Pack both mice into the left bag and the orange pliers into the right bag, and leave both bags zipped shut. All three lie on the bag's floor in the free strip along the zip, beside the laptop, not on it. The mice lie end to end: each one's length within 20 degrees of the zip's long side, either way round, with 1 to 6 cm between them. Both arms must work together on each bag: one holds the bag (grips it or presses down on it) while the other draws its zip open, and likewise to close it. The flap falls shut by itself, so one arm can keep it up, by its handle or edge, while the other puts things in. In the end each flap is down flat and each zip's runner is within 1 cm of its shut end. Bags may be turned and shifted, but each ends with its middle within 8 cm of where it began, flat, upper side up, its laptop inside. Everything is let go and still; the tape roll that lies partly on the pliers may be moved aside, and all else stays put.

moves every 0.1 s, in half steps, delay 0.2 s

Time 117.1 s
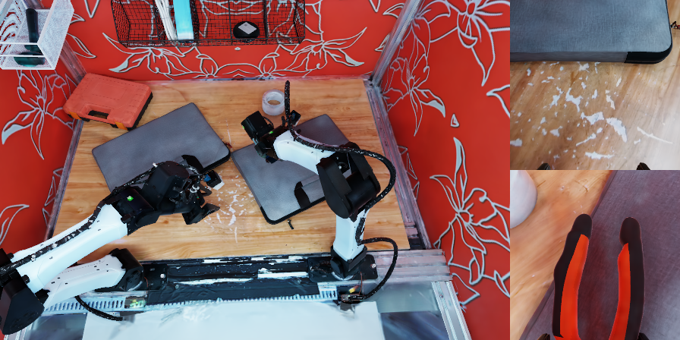C562 R527711391530573562578518441049 L473698333562572532546500411051

R645434431536520519490 L575496541506494496500
R643444421533520518490 L616508546502496500500
R638454414531520516490 L639506556502496500500
R619474403527520514490 L647504561504494498500
R602492394523520510490 L649500565504494498500
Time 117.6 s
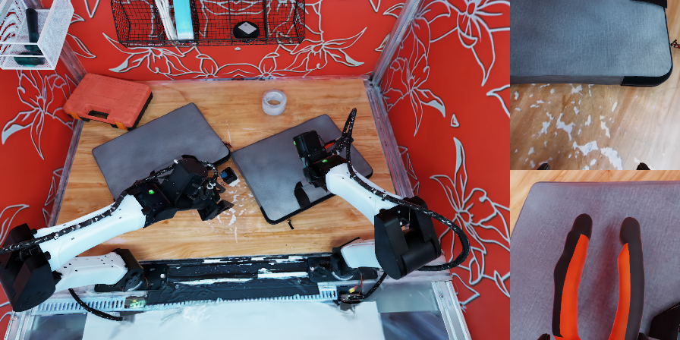C562 R558705372531570564564534431049 L485700336561573530545499411051

R578508392521516508490 L649506565504494498500
R562516393521512508490 L647510561502494500500
R552504420524512504490 L641512558
R544492443528514502490 L634512554502496500500
R528484476524508498490 L608512544502496500500
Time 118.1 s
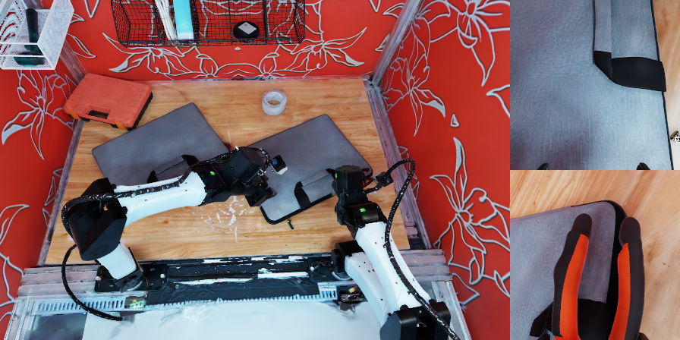C562 R577707349533566567549549428049 L517702347562573529544499410051

R516486495516504495490 L585514536502496502500
R509484507512500493490 L542518519
R507480512514500493490 L517520509500496506500
R507478514516500493490 L498522502498496506500
R507476516516500493490 L496520502498496506500
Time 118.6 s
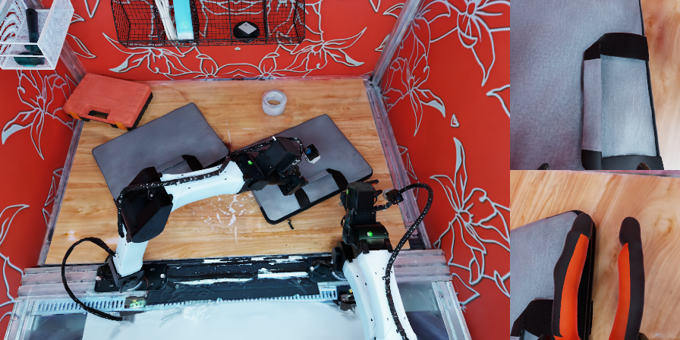C562 R581709342535564569544554428049 L537701355564570531544499410051

R507476516518502493490 L498520502498496506500
R507474516516502495490 L498520502498498506500
R507478512514504497490 L498520502
R507484508508504497490 L500514500
R504490506506502498490 L500506500
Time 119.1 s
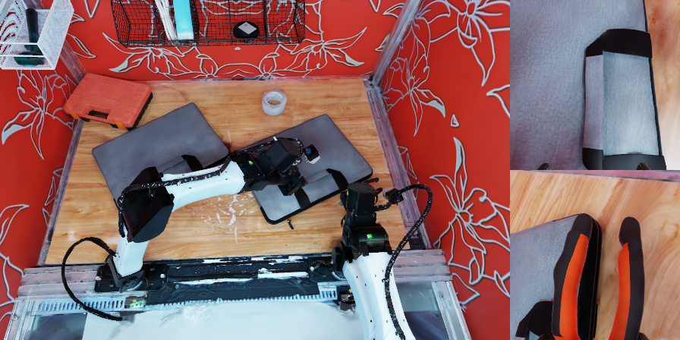C562 R581707343535561571546555430049 L537703355563571531545500410051

R504494502
L502496502
L502496502
R500504498
R500504498
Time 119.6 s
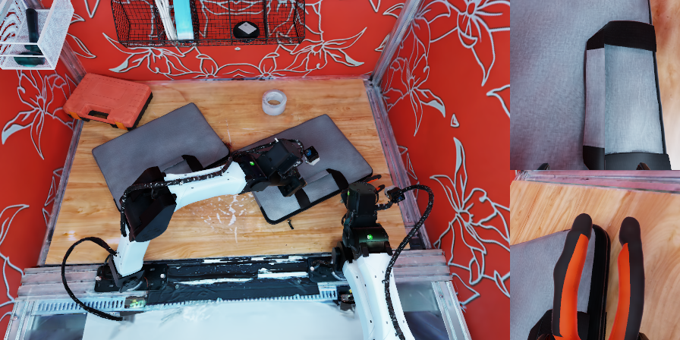C562 R581705344537557573546557432049 L537704355562572531545500411051

R500504498
hold
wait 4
L517514511502500496500
L536526519505502492500
L544548527504502494500
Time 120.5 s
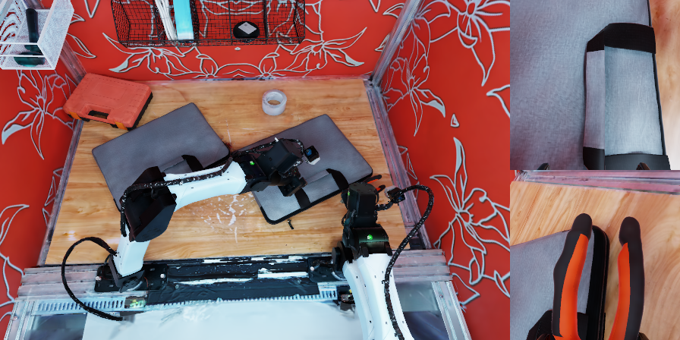C562 R582705344537557573546557432049 L537704355562572531545500411051

L544558527
L542546525
L542528521504502494500
L535510517504502494500
L529500514504502494500
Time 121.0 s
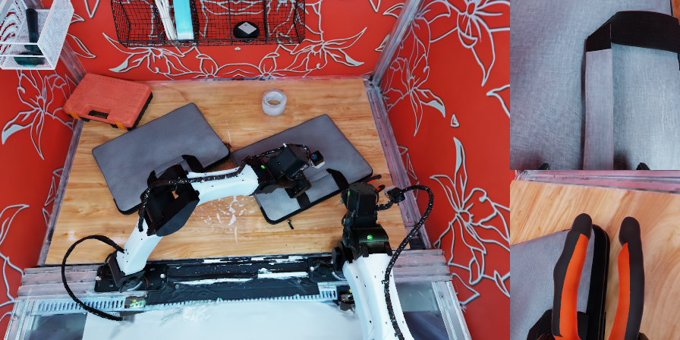C562 R582706344537557573546557432049 L543717359561573531545500411051

L517502507
L508502503
L504500502502502498460
L504500500502502498460
L504500500502502498468
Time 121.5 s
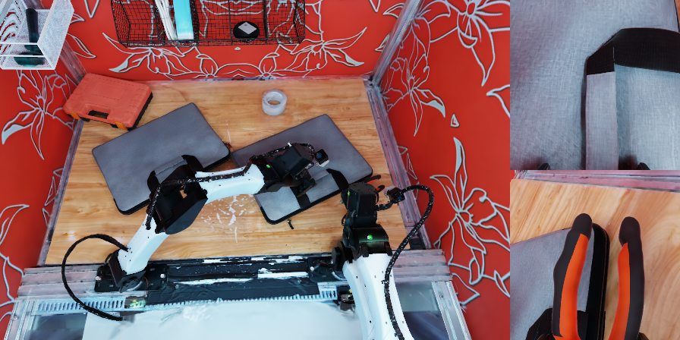C562 R581706344536558573546557432049 L547718361563571532545500411042

L502500502502502500483
L502500502502502498483
L502500502502502498483
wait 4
L494496494498502504490
L485490489495502510490
L481458491493502513490
L477428494493504513490
L472396500493504513490
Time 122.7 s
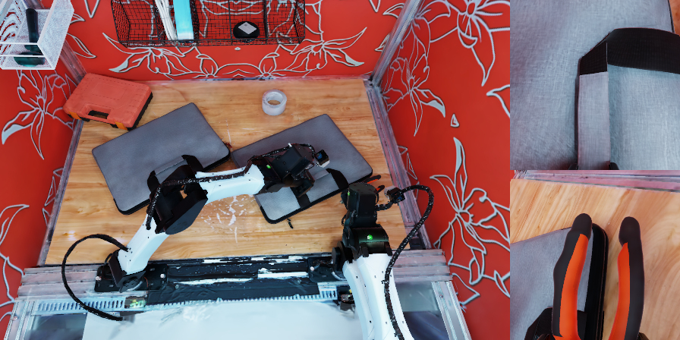C562 R581706343536558573546557432049 L547717361563571531544500410018

L466378505491504511490
L461360515492502507490
L457354521492502505490
R506490506506508502490 L458364525494500500490
R513480509514514503490 L460376529496500498490
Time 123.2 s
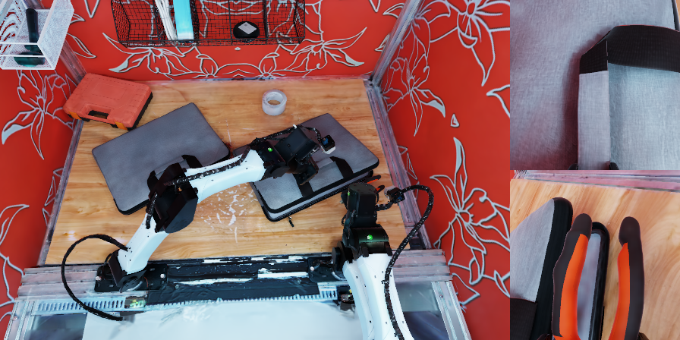C562 R581706343536558573546557432049 L547701364561573530543501410018

R500482524516514505490 L474408526496498494490
R487488539518512505490 L484430523495498492490
R468506551514508503490 L491454511496498494490
R458518555510506503490 L494466504496498494490
R462520551508508501490 L496472500496498494490
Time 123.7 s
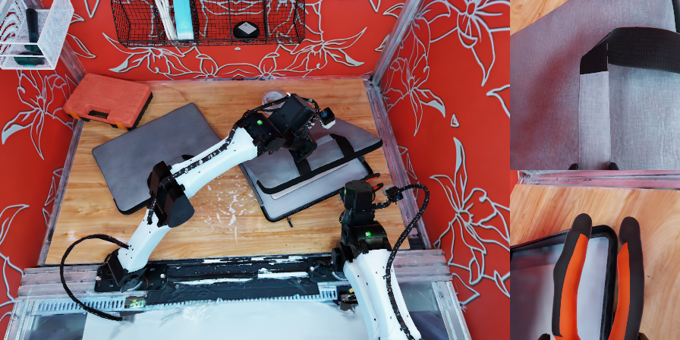C562 R580706346537557574544559433049 L543682371562572532542503409018

R467518547508508501490 L496476498495498492490
R479512538508510499490 L496476496495498492490
R484510527506508498490 L496476496495498492490
R495500518508508497490 L496478496496498494490
R501490512510508499490 L498478496496498494490
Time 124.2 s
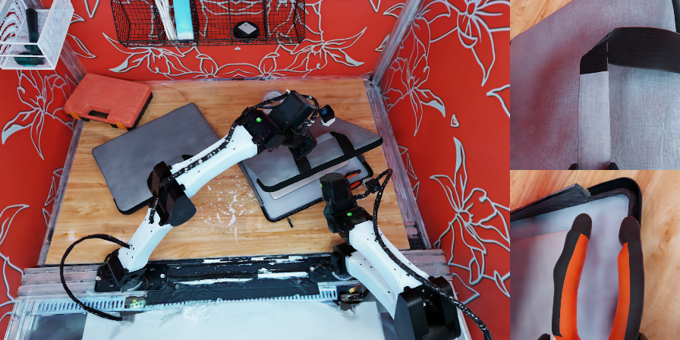C562 R571715353534562571547554430049 L543681372562572531542503409018

R507484510512510499490 L498478496498498494490
R508488505508508497490 L498478496
R508490503506508498490 L498480496
R508492501506508496490 L498480496
R506494502504506498490 L498480496
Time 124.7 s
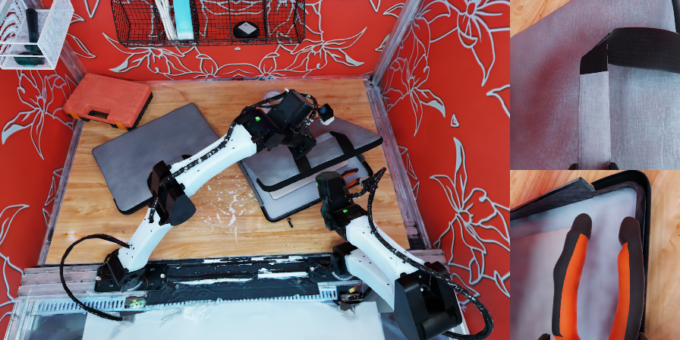C562 R570716355535561572546555431049 L543681372563572530542501409018

R504496502 L498480496
R504498500 L498482496
L498482496
L500486498
L502490498
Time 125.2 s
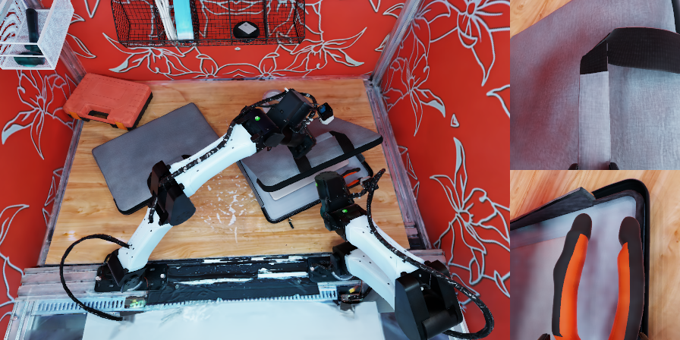C562 R570715355537559572545556431049 L543680372563571530543500410018

L502492500
L500492502
L500492502
L500492502
L502494500
L500492502
L500492502
L500494502
L500494502
L500494502
L500494502
L502494500
L502496500
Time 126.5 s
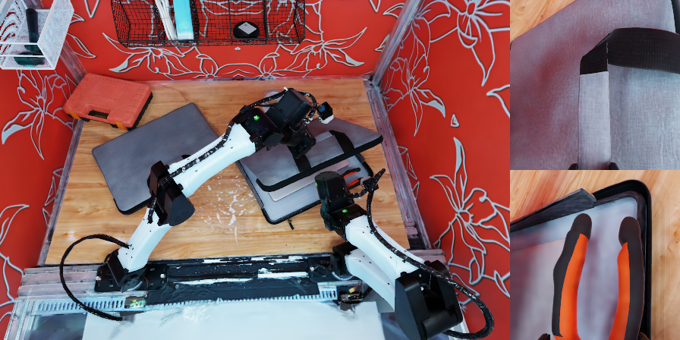C562 R571715355538559572545556431049 L542680372563571531543500410018

L502496500
R502498526506496502490
R506496554514492503490
R516510559512494503490
R520522555508494501490
R513528541504494502490
R509520537504494502490
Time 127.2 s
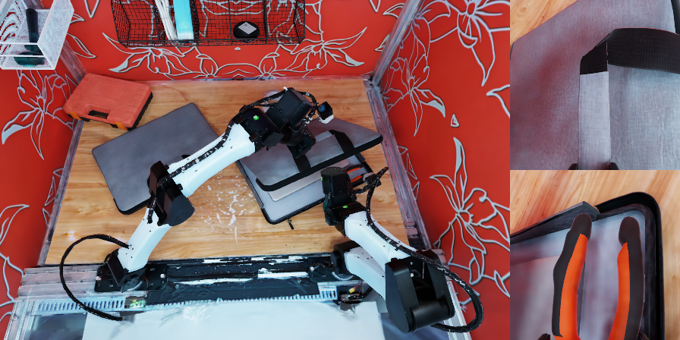C562 R574717360539558571543557430049 L542679372563571531543501410018

R502514530504494502490
R502512522504494502490
R499506516504494502490
R497504510504494502490
R501520488492498501514
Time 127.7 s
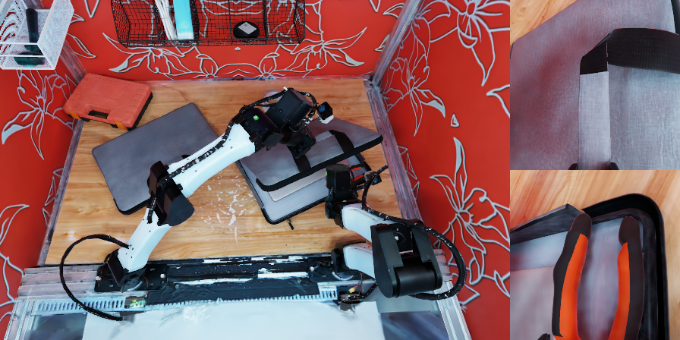C562 R578722364540559570543555428049 L542679372563571531543501410018

R506536469482502499514
R500522452480504499511
R497512432476506498500 L502496502
R487486429484504497500 L502496502
R477468440490500499500 L502496502
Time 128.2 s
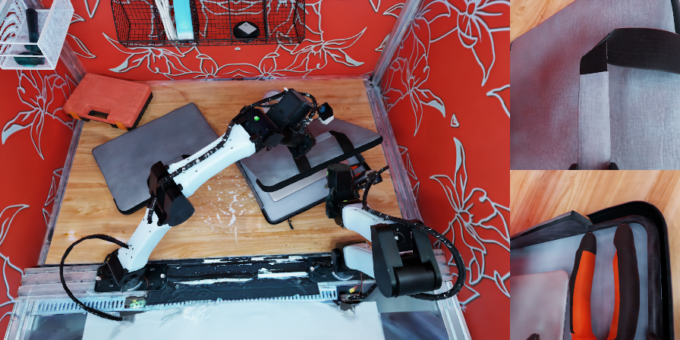C562 R578721363541559570543556429061 L542680372563571531543501410018

R477462458496498500500 L502496502
R480466469498498500500 L502496502
R490494475492500499500 L502496502
R498512478488500499500 L502496502
R505518484488502499500 L502496500
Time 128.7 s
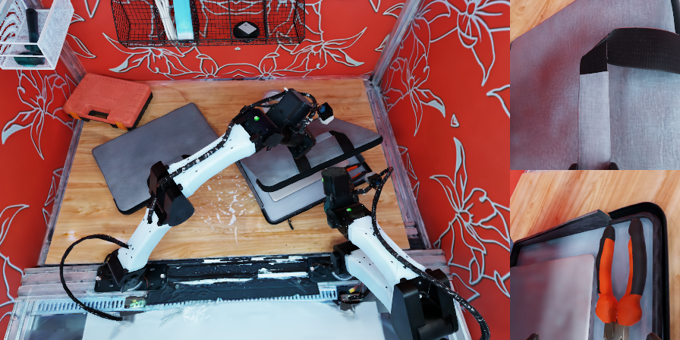C562 R572710358538555575544560434061 L542680372563571531543501410018

R503514488490502499500 L502496500
R501512490492500499500 L502496500
R501510492492500499500 L502496500
R500508494 L502496502
R500504498 L502496502
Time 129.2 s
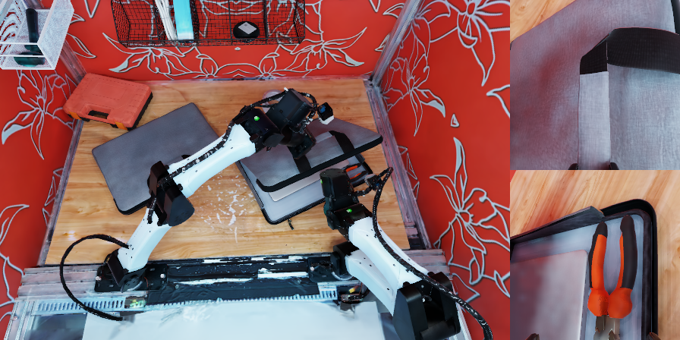C562 R572711356538557573544558431061 L542680372563571531543501410018

L502496500
L502496500
L502496502
L502496502
L502496500
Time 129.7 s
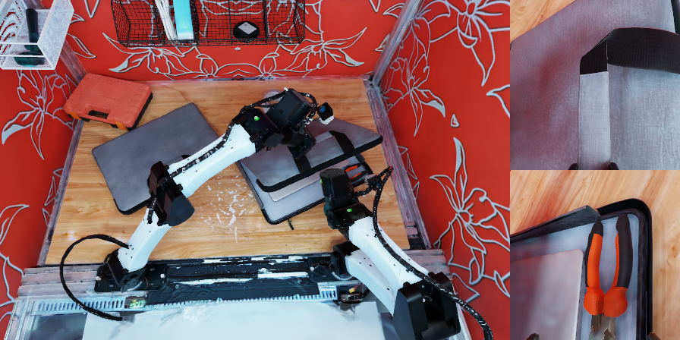C562 R573711355539558572544557430061 L542680372563571531543501410018

R505500464490484497493 L511482509505498492490
R515500429479468492493 L521468518511498485490
R513500427477460490486 L527488508511496485490
R506520439469458486486 L532508496511496483490
R491542457459456483486 L530546478511498485490
R484532467465454487486 L525582464508500493490
R482510477475456490490 L523616452
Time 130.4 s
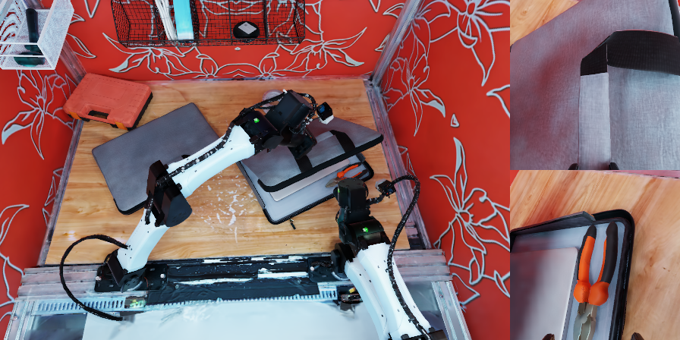C562 R576707347532559574554552434042 L543680372566568533545500411018

R481502483481458491500 L520644446499502508490
R479502484481458491500 L513652453497502512490
R477502484481458491500 L503646460497502516490
R475502486483458491500 L496638468497502518490
R473502488483458491500 L490638473498502522490
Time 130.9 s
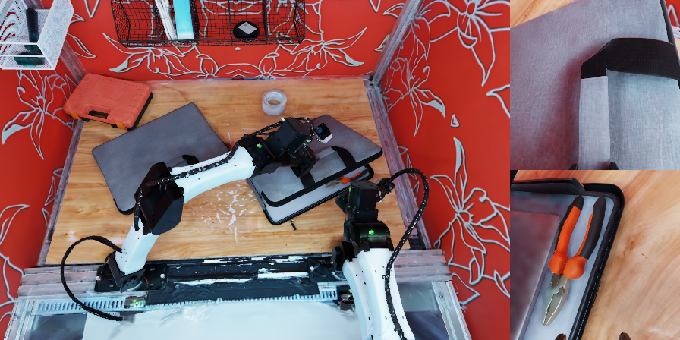C562 R577709342523569569569538439030 L547693365570563534545498411018

R473504488483460491500 L486636477496502524490
R473504488483460491500 L484638477496502526490
R473506488481462493500 L482638477496502528490
R475506488481464493500 L480640477494502529490
R473506488481464493500 L478636480494502531533
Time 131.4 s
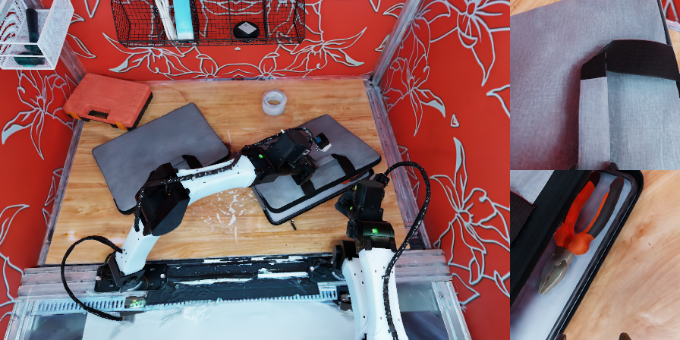C562 R574708339514574565582528450030 L548699363571561534545497411018

R473506488483464493500 L478632480494504531533
R471506488483464493500 L476634480492502533526
R471504486483464493500 L462652479487502541500
R469504486481464493500 L450668476484500549500
R469504486481464493500 L444678472482500553500
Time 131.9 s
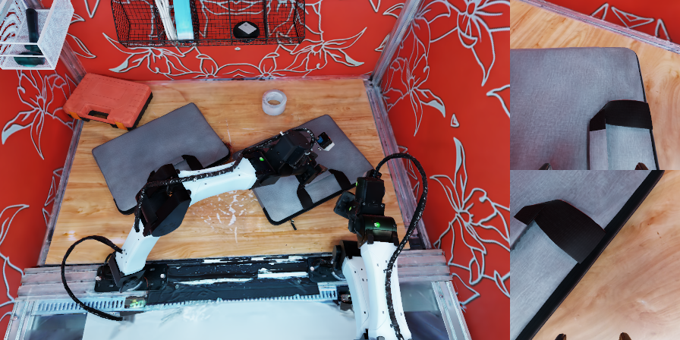C562 R571709337508581558591518462030 L551696363576554535544497410049

R467506486481464493500 L438658471480500554500
R469508484481464493500 L433636467480500556500
R469506484481466493500 L423612460478502558500
R471506484481470493500 L414584452478504560500
R481506483484496497500 L383572459473506570500
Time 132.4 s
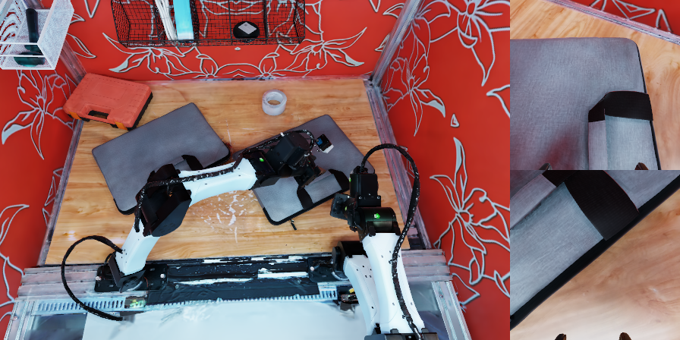C562 R567709335502587550598509480030 L549699362574558534543497410049

R495506482484524499500 L353560469470508578500
R435508467486506501500 L319572495462506589500
R368512452488478501500 L285598518455500602500
R345518433486462499506 L289622526452496604510
R369522432486474495506 L310646512447496602510
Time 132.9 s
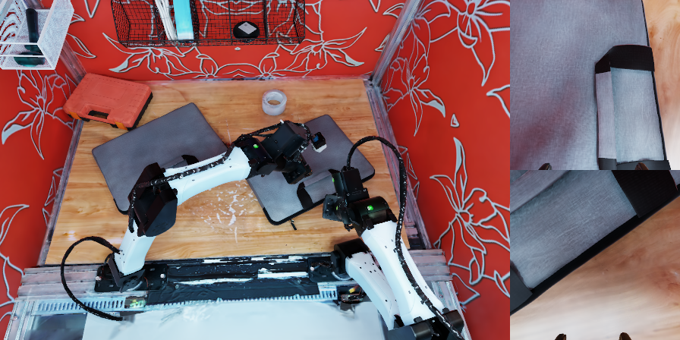C562 R557709331498591541600505492030 L537695362560575527542499409049

R416520450489492491508 L373670487451500592523
R435516461493494492500 L416674474456504581518
R464508481 L435648459463506567510
R485500493502506502500 L432618453468506557500
R498498502504508502500 L426600447472506550500
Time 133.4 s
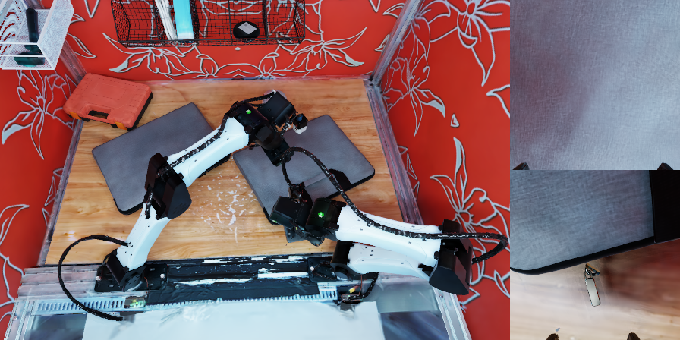C562 R532714318495596528598499520039 L523700375538590521548500412075

R502500502502506500500 L430592453475506546500
L435592457477506544500
L435592457477506544500
L439590456477504542500
L447580460477502536500
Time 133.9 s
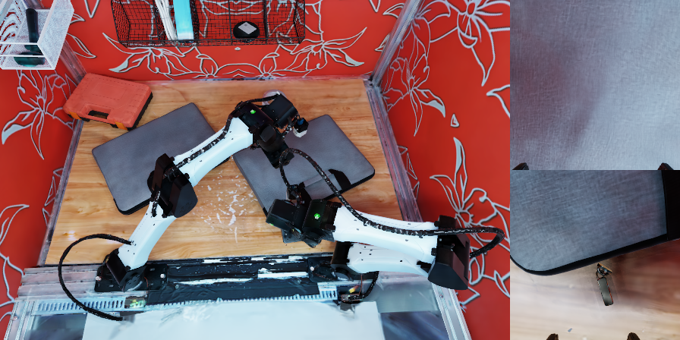C562 R531714318495595529599500517039 L521703374532593518547501412076

L457554465480502528500
L468522474487500517500
L479498482493500509500
L487490489
L493488492
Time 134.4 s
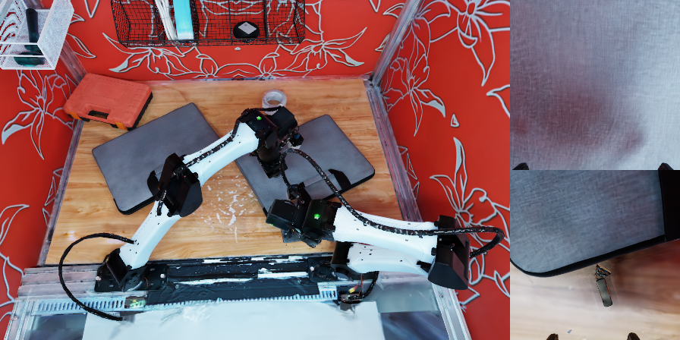C562 R531714318495595530599500517039 L515715370517598509545500411076

L498486496
L500484500
L502484502
L502484504
L502484504
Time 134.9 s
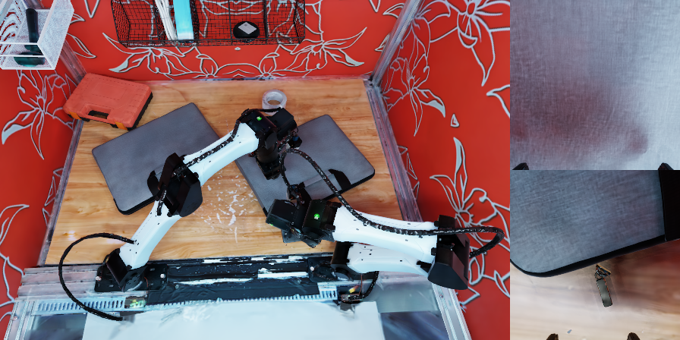C562 R531714318495595530599500517039 L514715369515599507545499411076

L502486504
L502490502
L502496502
hold
hold
hold
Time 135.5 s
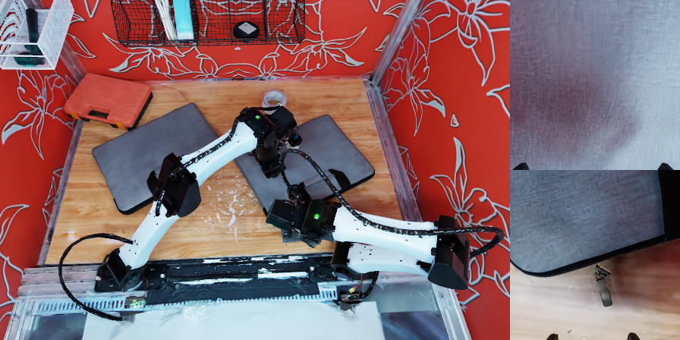C562 R531714318495595530599500517039 L514713369516598508545500411076

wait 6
R496504504502488502500 L506518504502498498500
R493508509502476506500 L514534505504496496500
R495520514504478506500 L512546501502496498500
R499534516503482508500 L510538497
R497542514500488506500 L510526499504498496500
R491544513498492506500 L508530497502498498500
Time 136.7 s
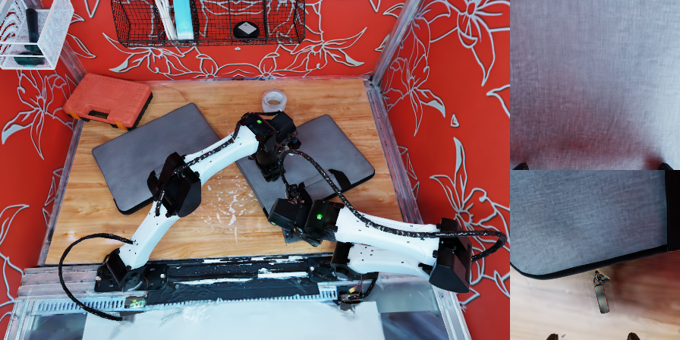C562 R532715320493595531597499524039 L514719369515599507546499411076

R487540509498494506500 L508534497
R488540507496496504500 L506538496498498502500
R494534504 L506538496
R496526502496498502500 L506538496
R494516500 L506538496
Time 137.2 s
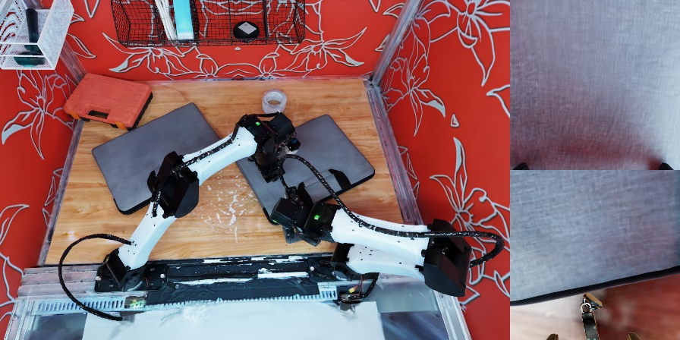C562 R533723322494595531596497526039 L514719369517598509547500412076

R492512499 L506538496
R494510498 L506536496
R496508496 L506534496
R498508496496500504460 L506534496
R498508496496500504460 L506534496
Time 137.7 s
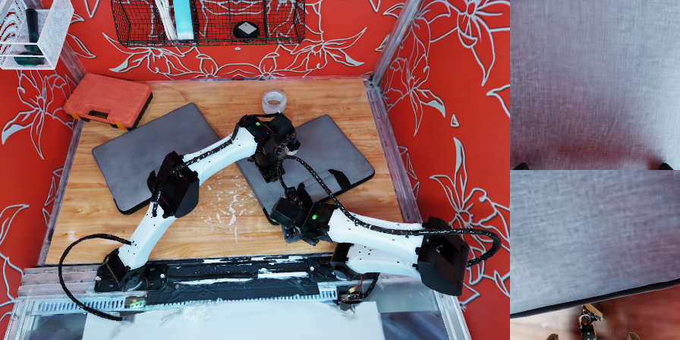C562 R533725322494595531596497527039 L514719369517598509547500412076

R498506496496500504483 L506534496
R500506498498498502493 L506534496
R500504498498498500493 L506532496
R500504498498498500493 L506530496
R500502498 L506528496
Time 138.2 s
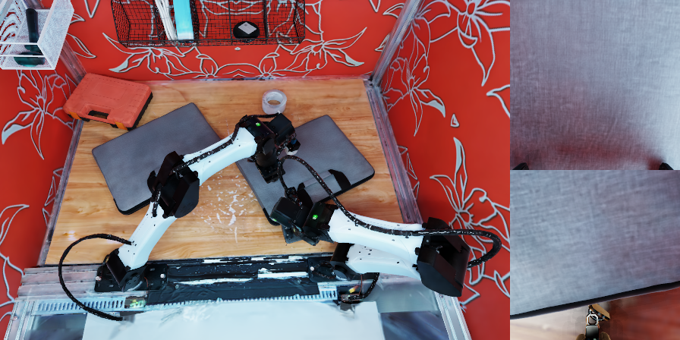C562 R532725322493595530596499527007 L514720369517598509547500412076

L506530496
L506528496
L506528496
L506528496
L506528496
L506528496
L506528496
L506528496
L506528496
L506528496
L506528496
L506528496
R521500508 L506528496
R541500517500498500493 L506528496
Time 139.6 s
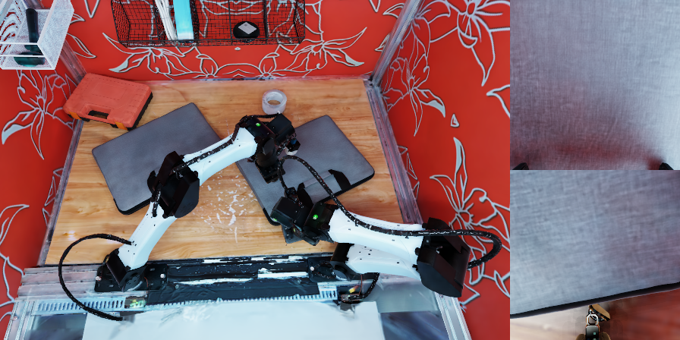C562 R532726322492595529596499527007 L514720369517598509548499412076

R564500527500496498493 L506528496
R576502530500492498493 L506528496
R558502520500490498493 L506528496
R557502518500488496493 L506528496
R560502522500488496493 L506528496
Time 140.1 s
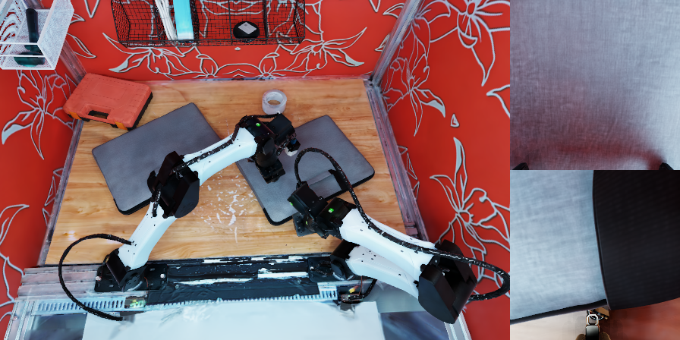C562 R542726328492595530597501525007 L514720369517598509548499412076

R553502518500492496493 L504528496
R556502520500492498493 L504528496
R560502524502492498493 L502530496
R552502520 L500528496
R552502524504494500493 L496528496496502506500
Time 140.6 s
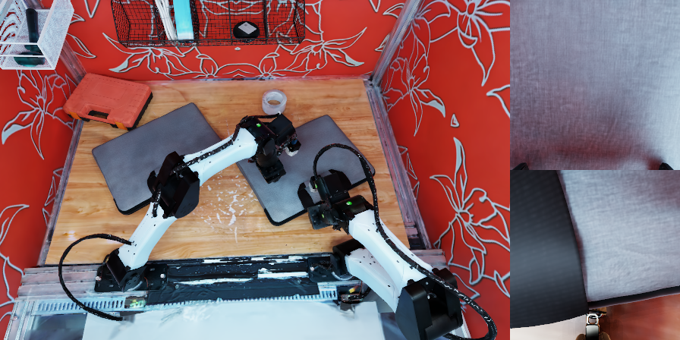C562 R553726333491595530596501527007 L515720368518598509548499412076

R556500530504494500493 L488530499497500508500
R550500528 L488530499497500508500
R554500530504498496493 L488528499497500508500
R561500534504500494493 L488528499497500508500
R555500532504504494493 L488528499497500508500
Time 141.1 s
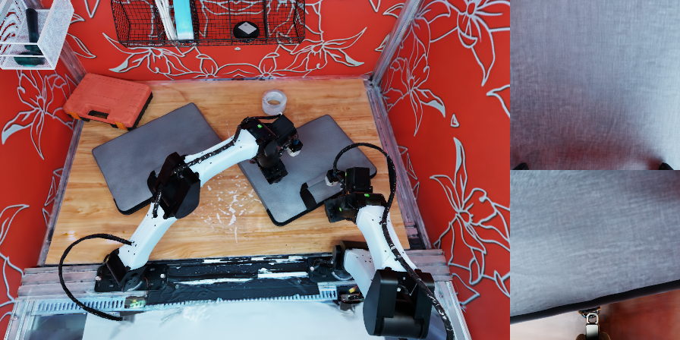C562 R564726338489594532596502527007 L516720368519598510547499412076

R563500535505506492493 L488528499497500508500
R571500539505508490493 L488528499497500508500
R563500535505508490493 L488528499497500508500
R571500539505508488493 L488528499497500508500
R577502542507508485493 L488528499497500508500
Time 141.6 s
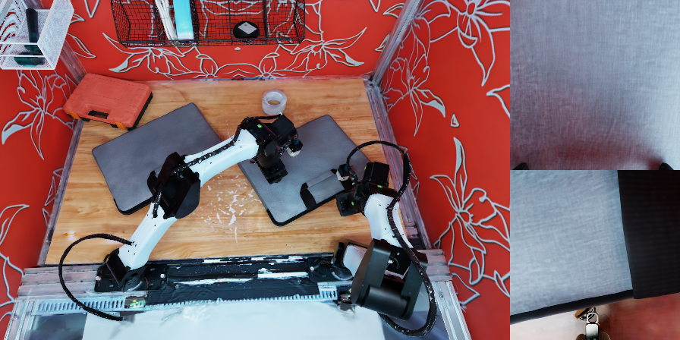C562 R574726343490593534597501526007 L516720368519598509547499412076

R565502535505508488493 L488528499497500508500
R571500539505506482493 L488528499497500508500
R569504535502500478493 L488528499497500508500
R571504535502498476493 L488528499497500508500
R573500537504498472493 L488528499497500508500
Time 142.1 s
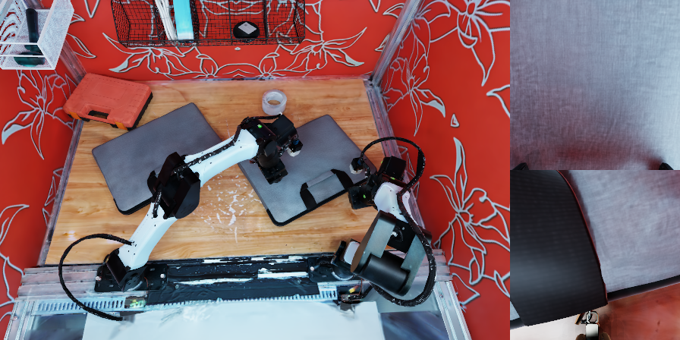C562 R584726349493593536598499521007 L516720368519598510547499412076

R569502533504496470493 L488528499497500508500
R562504527502494470493 L488528499497500508500
R562504527502494468493 L488528499497500508500
R558504526500496468493 L488528497497500508500
R550504522500496472493 L488526499497500508500
